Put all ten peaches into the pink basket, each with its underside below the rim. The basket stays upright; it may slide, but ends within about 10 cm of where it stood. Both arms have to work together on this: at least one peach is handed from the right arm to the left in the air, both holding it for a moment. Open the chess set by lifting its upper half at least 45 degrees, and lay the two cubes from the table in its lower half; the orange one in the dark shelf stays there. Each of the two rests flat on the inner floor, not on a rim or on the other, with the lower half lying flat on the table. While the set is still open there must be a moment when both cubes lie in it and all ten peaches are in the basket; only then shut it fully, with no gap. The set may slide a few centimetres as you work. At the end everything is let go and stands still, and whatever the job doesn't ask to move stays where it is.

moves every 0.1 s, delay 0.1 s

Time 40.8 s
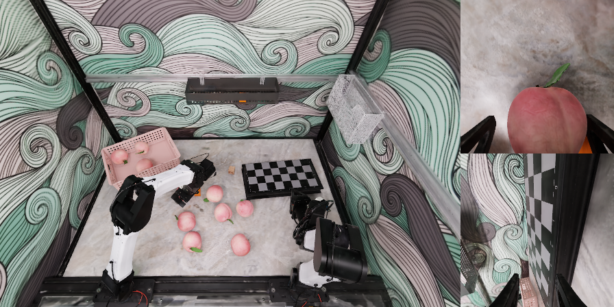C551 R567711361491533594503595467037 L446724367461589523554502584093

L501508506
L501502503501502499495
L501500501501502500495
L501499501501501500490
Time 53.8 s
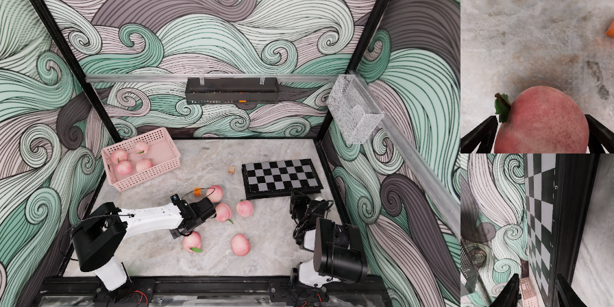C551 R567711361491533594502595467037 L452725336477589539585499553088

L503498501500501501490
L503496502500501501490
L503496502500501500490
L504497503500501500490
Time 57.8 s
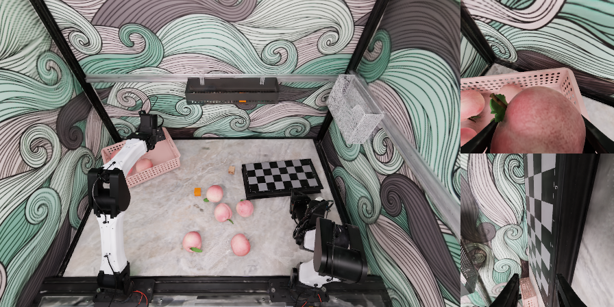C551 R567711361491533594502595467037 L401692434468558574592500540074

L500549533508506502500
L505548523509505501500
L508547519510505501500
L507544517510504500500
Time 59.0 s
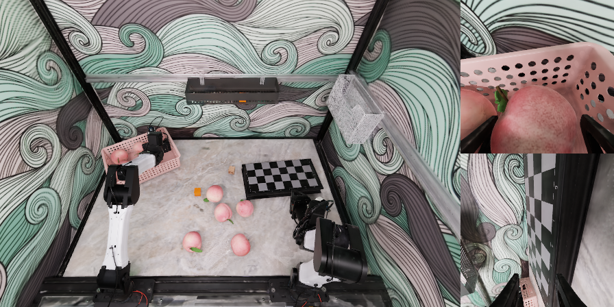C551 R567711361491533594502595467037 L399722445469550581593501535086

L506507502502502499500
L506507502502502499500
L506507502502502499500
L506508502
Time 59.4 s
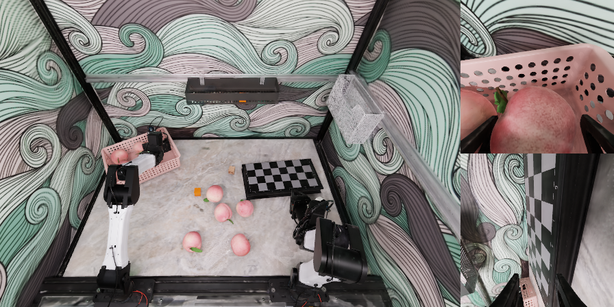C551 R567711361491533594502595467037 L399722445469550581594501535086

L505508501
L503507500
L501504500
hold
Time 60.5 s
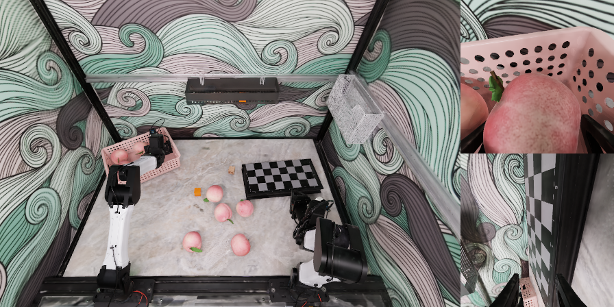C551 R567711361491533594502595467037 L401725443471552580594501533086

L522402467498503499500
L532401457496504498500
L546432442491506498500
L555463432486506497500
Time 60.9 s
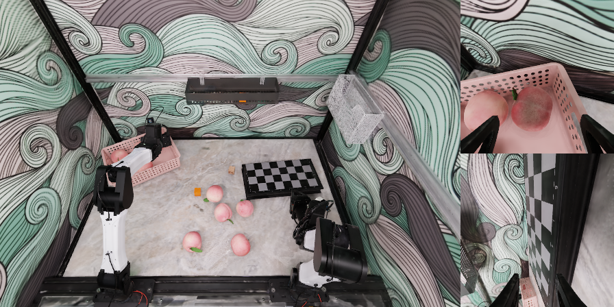C551 R567711361491533594502595467037 L408699436475553581596500529086

L559495426481505497509
L560507425480504498509
L557508425482503498505
L554502425484501498500
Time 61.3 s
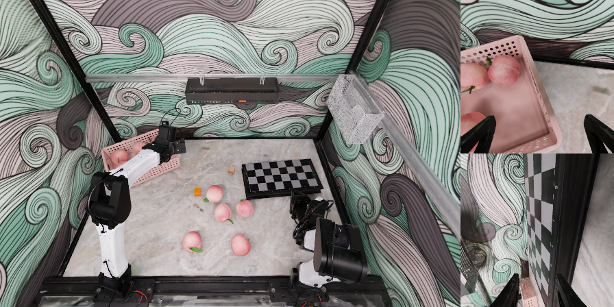C551 R567711361491533594502595467037 L432697416486566574599502517093

L552496427486501498500
L551493429486500498500
L549496428486500499500
L548498427485500499500
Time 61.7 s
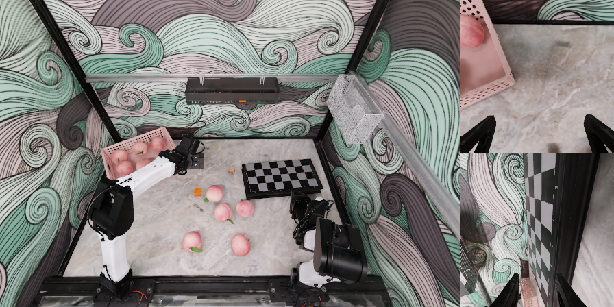C551 R567711361491533594502595467037 L455700395494577564600501507093

L548497428486499499500
L548493431487499499500
L540502444488499498500
L531518456488498499500
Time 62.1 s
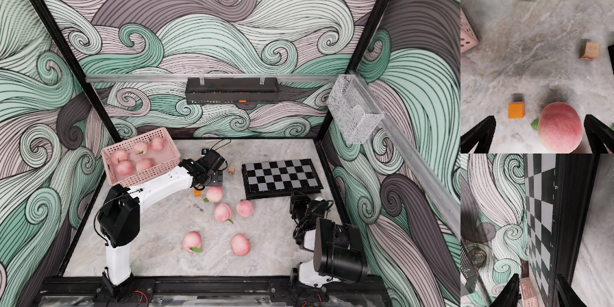C551 R567711361491533594502595467037 L476702373500585553600500500093

L512530473489497501500
L499530488491496502500
L492515495495496501500
L491505497497496501500
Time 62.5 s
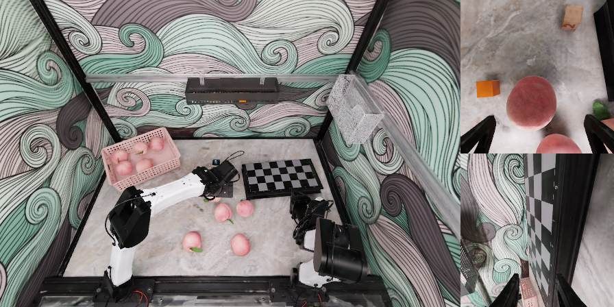C551 R567711361491533594502595467037 L484710365502589546600499498093

L491500498499496501500
L491499498499496501500
L491499498499497501500
L490500498499497502500
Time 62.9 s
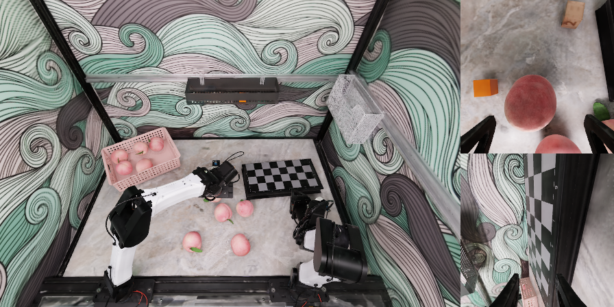C551 R567711361491533594502595467037 L485711365502589545600499498094

L491499498499497502500
L493498498
L494498498
L496497499
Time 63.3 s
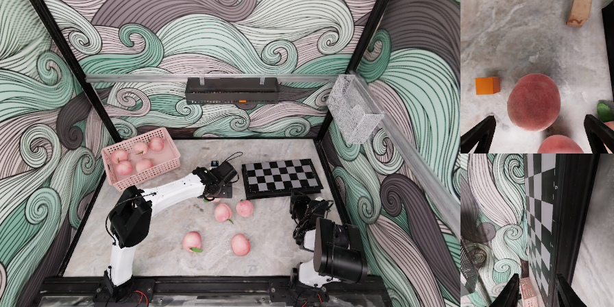C551 R567711361491533594502595467037 L483712364501590544600499501094

L497497500
L498496501
L499496501
L500496501
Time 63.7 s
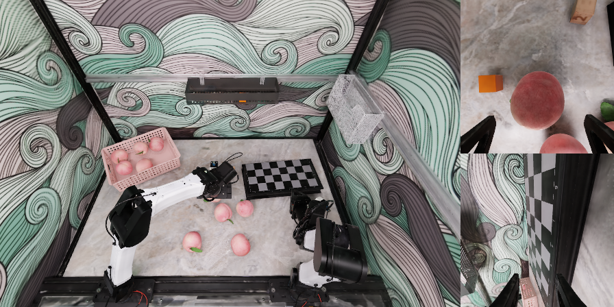C551 R567711361491533594502595467037 L482712364499590543600501501094

L500496501
L501496501
L501496501
L501496501
L501496501
L501497501
L501497501
L501498501
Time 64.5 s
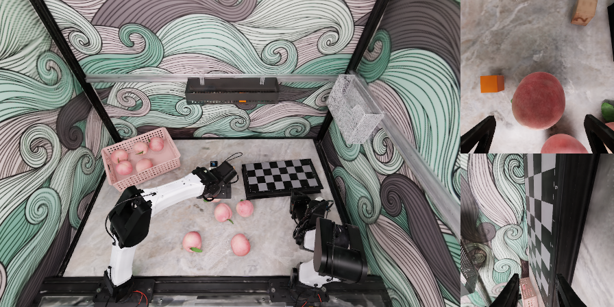C551 R567711361491533594502595467036 L482712364499590544600501501094

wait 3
L500507502
L499514504
L498525507
L498535507
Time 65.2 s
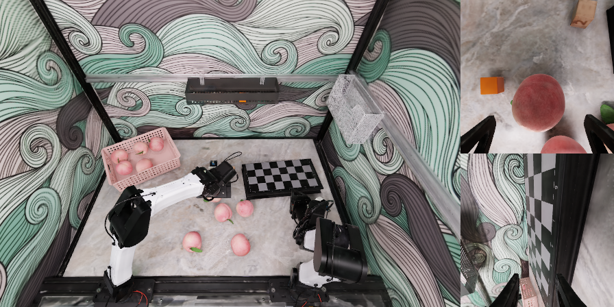C551 R567711361491533594502595467036 L482712365499589545600500502094

L500539507
L503542507
L503544506498502501500
L502545504497502502500
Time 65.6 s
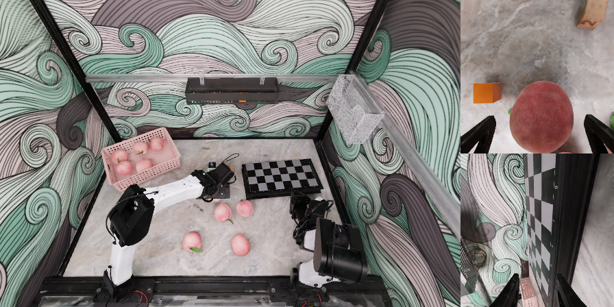C551 R567711361491533594502595467036 L481718367500589546600498503094

L501535501497502502500
L502525499497502502500
L502517497497502501495
L501515496497502502495
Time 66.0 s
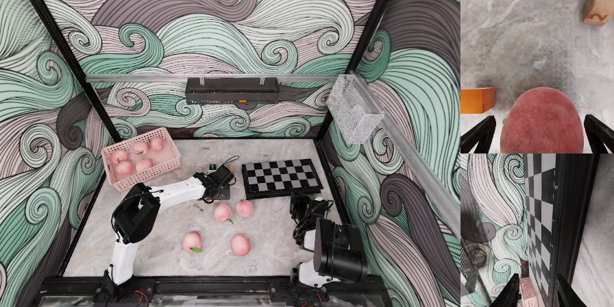C551 R567711361491533594502595467036 L481723369500589546600498503093

L501514496497502502490
L501513496497502502490
L501511496497502502490
L501508496497502502490
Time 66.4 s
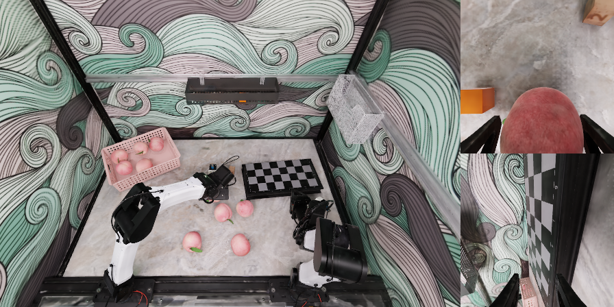C551 R567711361491533594502595467036 L481722369500589546600498503080

L501508496497502502490
L501509496497502502490
L502508496497502502490
L502508496497502501490
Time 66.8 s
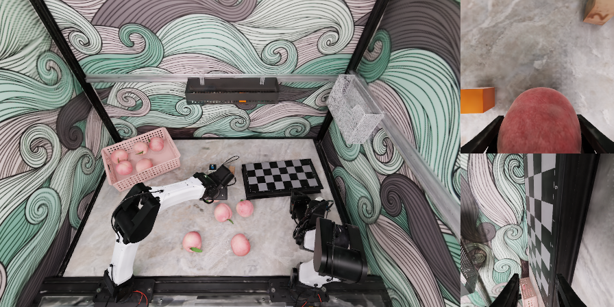C551 R567711361491533594502595467036 L481723369500589546600499503072

L502508496497502501490
L502508497497502501495
L502508497497502501495
L502508497498502501495
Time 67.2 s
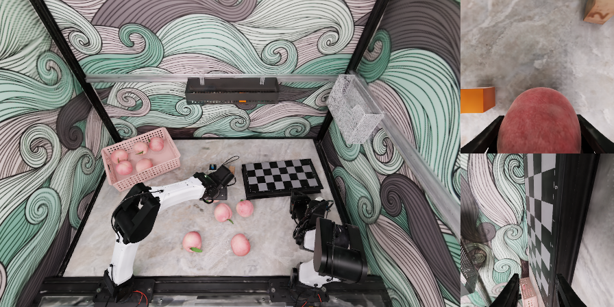C551 R567711361491533594502595467036 L481723369500589546600499503071

L502508498498501501505
L501508499
L500507499
L500507499
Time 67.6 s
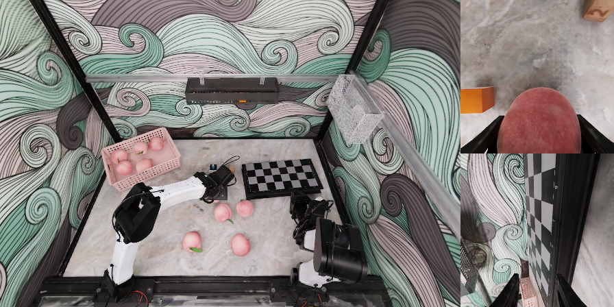C551 R567711361491533594502595467036 L481723368499589545600500502071

L500506498
L500506499
L500505498
L500505499
L500505499
L499505499
L500504499
L500504499
L500504499
L499504499
L499504499
L499504499
L499504499
L499496498
L499488497
L500477496
L499467495
L498465497
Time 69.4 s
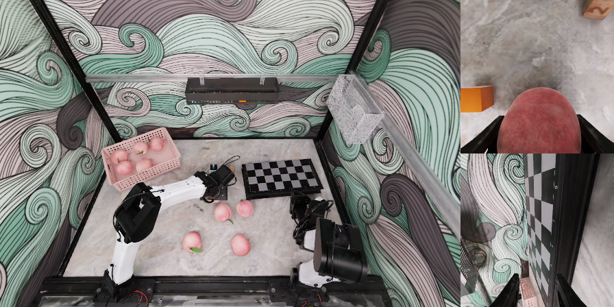C551 R567711361491533594502595467036 L481722368499590543600500501071

L498465498
L498469499503499499500
L499472500504499499500
L500472501504499498500
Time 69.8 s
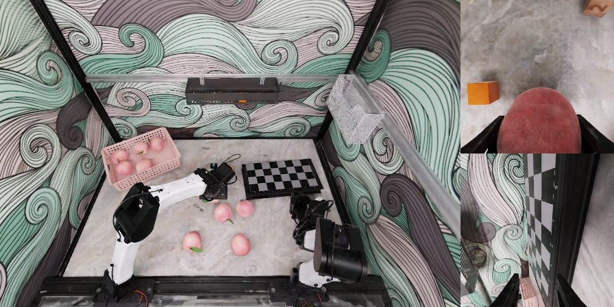C551 R567711361491533594502595467036 L481720367497592540600502501071

L501471503505499497500
L502472503505499497500
L502472503506499497500
L502473503506499497500
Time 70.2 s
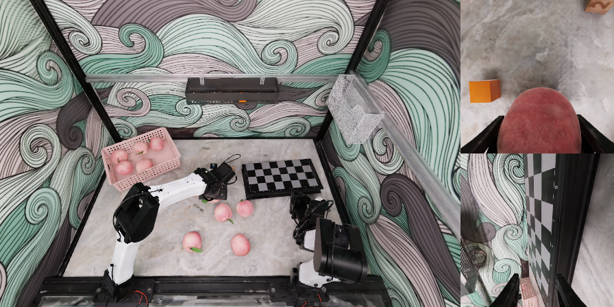C551 R567711361491533594502595467036 L480720366497592540600503501072

L501476503505499497500
L500484504504499499500
L498494503
L497503501
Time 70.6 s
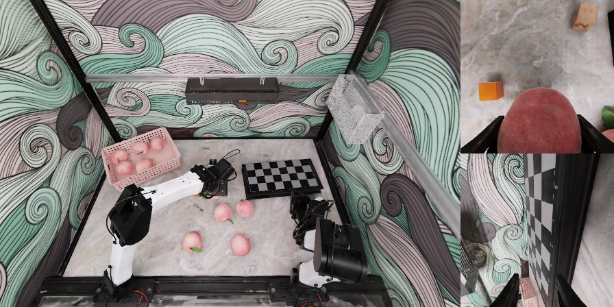C551 R567711361491533594502595467036 L481712367500590544600499501072

L498505499
L499505499
L499505499
L499505499
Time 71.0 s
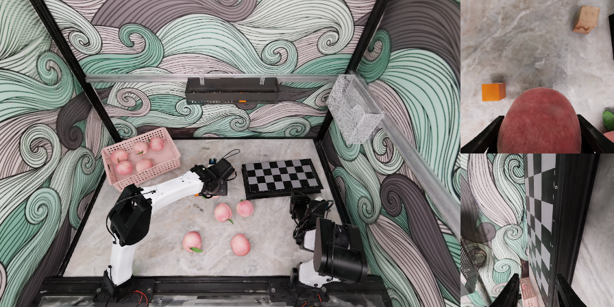C551 R567711361491533594502595467036 L481712368499589545600500502072

L499505499
L499505499
L500505499
L500504499
L499505499
L500491499
L500479499
L494458505501500500500
L490440511
L467445527503498500500
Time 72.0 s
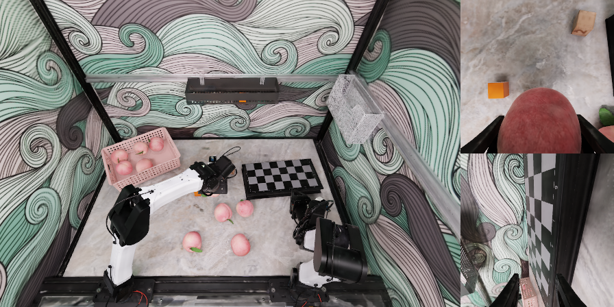C551 R567711361491533594502595467036 L481706368499590544600500502072

L446455540504498500500
L427472551504497501500
L425481556504499501500
L433485556505502499500
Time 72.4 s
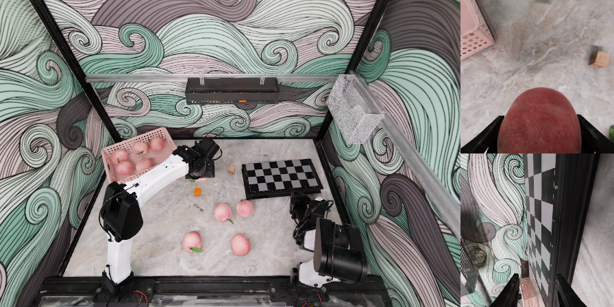C551 R567711361491533594502595467036 L464697381494588546600502509072

L440486557507504498500
L444486561508505497500
L445488566509505497500
L444492569508505498500
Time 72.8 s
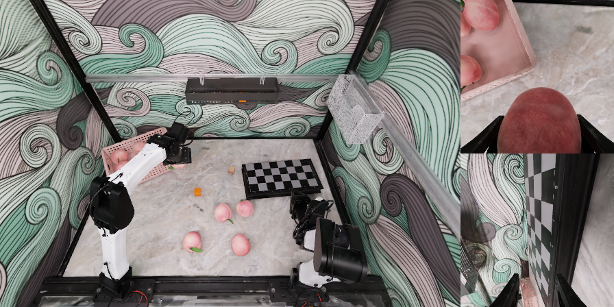C551 R567711361491533594502595467036 L439694398491587549599502514072

L443496567507505498500
L444500565507505498500
L446503561507505499500
L460522548506505499500
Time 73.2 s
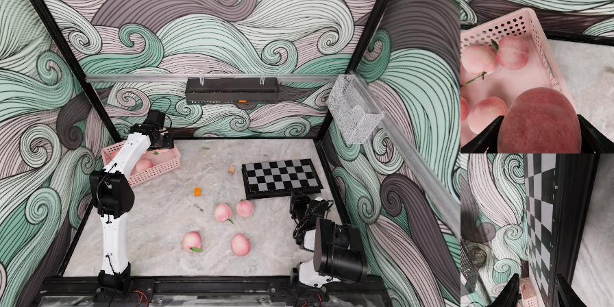C551 R567711361491533594502595467036 L417694419490583554599501517072

L475540536504505499500
L492552521503505499500
L507555519505506498500
L511549516506505498500
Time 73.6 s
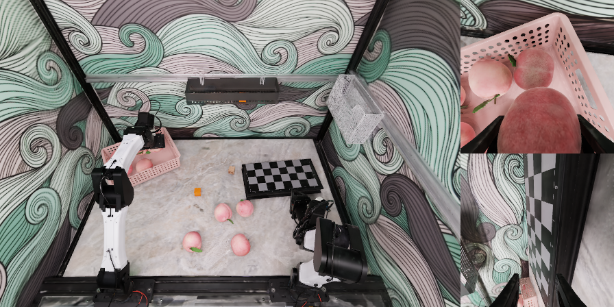C551 R567711361491533594502595467036 L405708426488584554598502518072

L512538519508504498500
L511524521510503498500
L509518519509503498500
L506509516508503498515
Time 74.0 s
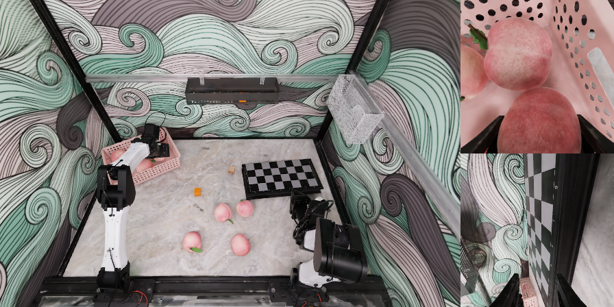C551 R567711361491533594502595467036 L407721427490583554599502516072

L505506512505502498515
L504506509503502498510
L504505507503502498500
L504503507503503498500
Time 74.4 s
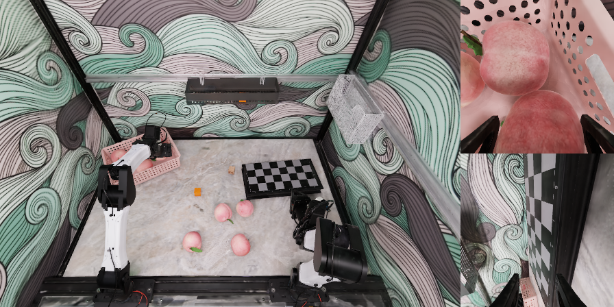C551 R567711361491533594502595467036 L408722429490581557599501516085

L504503507503503498500
L504503506502502498500
L504504505502502499500
L502504503
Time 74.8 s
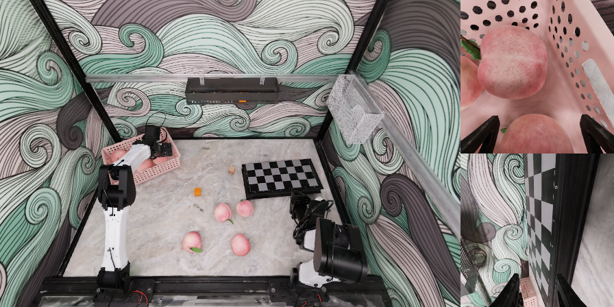C551 R567711361491533594502595467036 L408722430491580559599500515085

L502502502
hold
hold
hold
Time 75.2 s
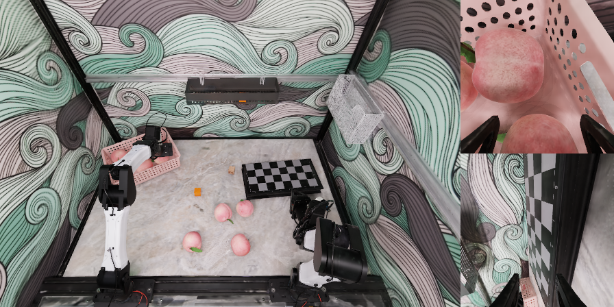C551 R567711361491533594502595467036 L409723431492580560599499514085

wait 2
L500486496
L501471493
L503448483
L506424475
L515410456502500499500
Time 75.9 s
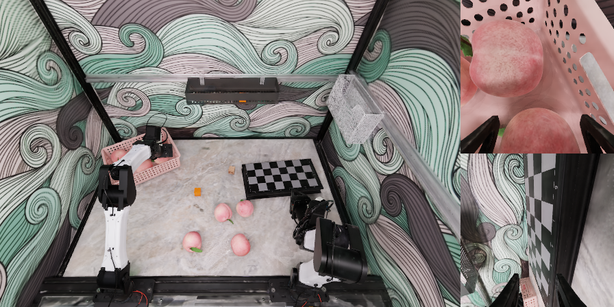C551 R567711361491533594502595467036 L409722428492582557599500513085

L522406441504500499500
L530432423
L533459417
L533482415500497500509
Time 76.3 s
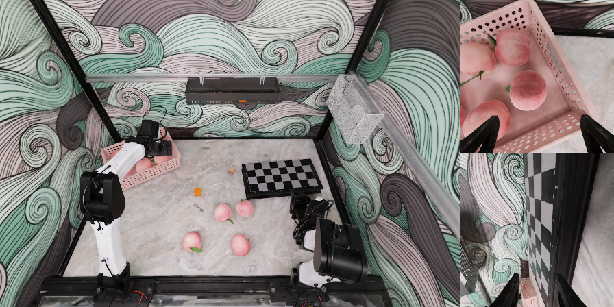C551 R567711361491533594502595467036 L418700410495581558600499509085

L531488420502496500509
L529484425505495499505
L529479427507494499500
L529478428508493498500
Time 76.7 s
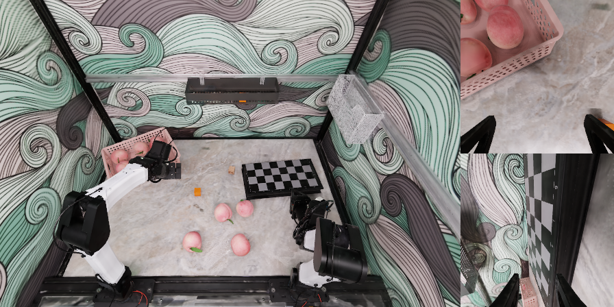C551 R567711361491533594502595467036 L431702380496585553600501505093

L528482426507493498500
L525488422505492499500
L521492420503491500500
L519494419502490500500
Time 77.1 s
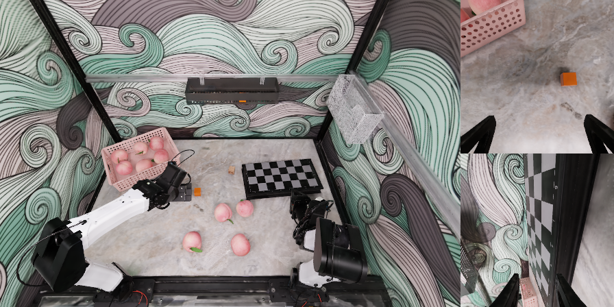C551 R567711361491533594502595467036 L446700355500582557600499502093

L516496419502489501500
L514498419502488501500
L511499420502487501500
L504510435502486502500
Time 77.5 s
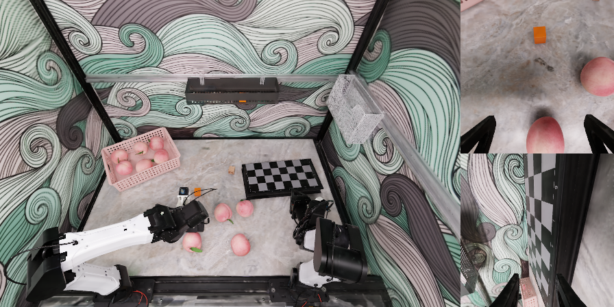C551 R567711361491533594502595467036 L461701327502583556600498498093

L500520452503486502500
L494521479504487501500
L488519497505488500500
L487509506505491500500
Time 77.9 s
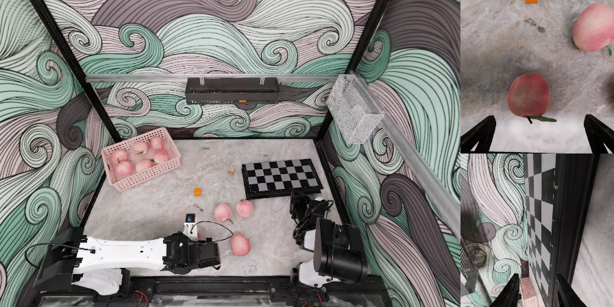C551 R567711361491533594502595467036 L465709309498584555600500502094

L491499508505493499500
L493493508505495499500
L492492508505496500500
L490492507505497501500
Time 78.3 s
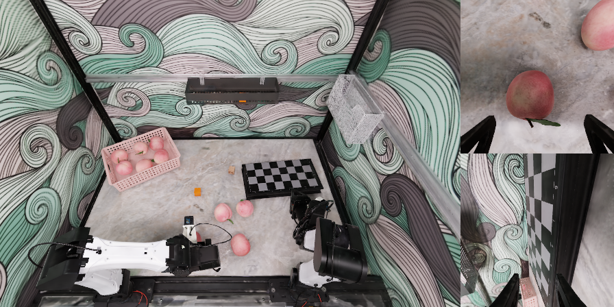C551 R567711361491533594502595467036 L465712309498584555600498506094

L489492507504497502500
L490493506503497502500
L492494503502498502500
L495495501
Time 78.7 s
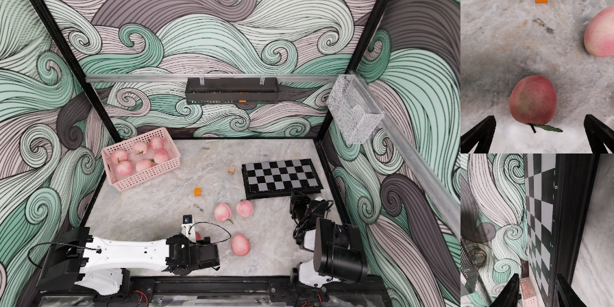C551 R567711361491533594502595467036 L464712311496582557600499509094

L497496500
L499497499
L501499499
L502499499
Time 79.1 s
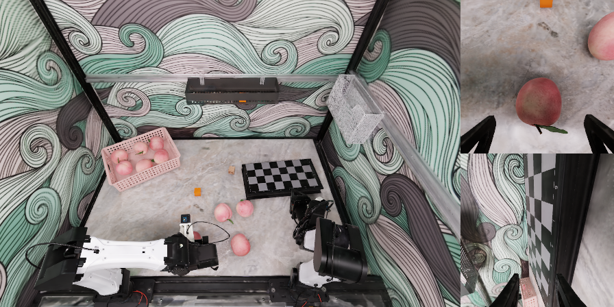C551 R567711361491533594502595467036 L462711311494581558600500510094

L503500500
L503500500
L503500500
L503500500
L503500500
L503500500
L502500500
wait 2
